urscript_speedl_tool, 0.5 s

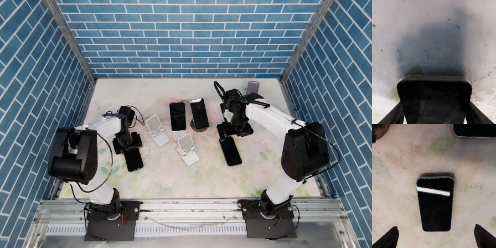R 207 760 425, 0 100 3, 98 0 21, 92. L -260 838 399, -2 100 2, 93 1 36, 71. Camera 854, 0 84 54, 100 0 0

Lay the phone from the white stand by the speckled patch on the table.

speedl(in_tool([0.000, 0.000, 0.000, 0.00, 0.00, 0.00]), a=5) # right
rq_move(0) # right
speedl(in_tool([-0.001, 0.002, 0.000, -0.01, 0.00, 0.00]), a=5) # left
rq_move(114) # left
